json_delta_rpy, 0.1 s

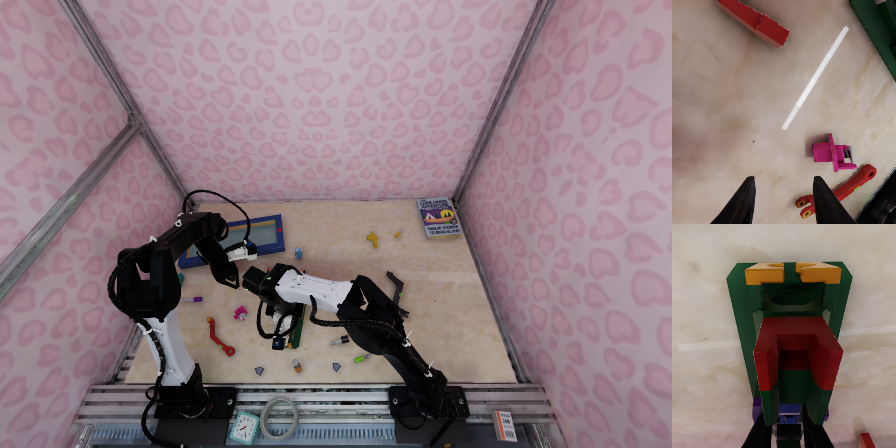R 226 75 52, 11 0 -99, 9 100 2, 22. L 328 266 71, -24 -26 -94, -78 -52 34, 42. Camera -114 -80 884, 64 1 -77, 0 -100 -2

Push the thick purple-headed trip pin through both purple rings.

{"right": {"position": {"x": -0.5, "y": -1.3, "z": 1.2}, "rotation": {"roll": 0.6, "pitch": -0.4, "yaw": -0.5}}, "left": {"position": {"x": -3.5, "y": 11.5, "z": -2.1}, "rotation": {"roll": 2.2, "pitch": -1.0, "yaw": -3.3}, "grip": 0.39}}
